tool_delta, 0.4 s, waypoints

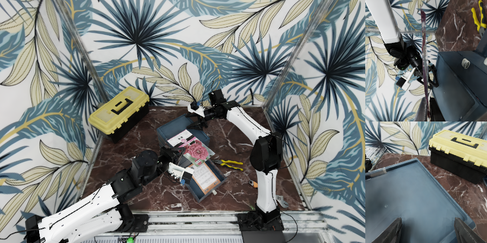R 38 658 532, -89 45 -4, -7 -5 100, 71. L 6 587 325, 70 24 67, -12 97 -22, 2. Camera 894, 1 78 63, 100 -1 0

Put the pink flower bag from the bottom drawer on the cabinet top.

R486501505501497505501 L427521503498506509498
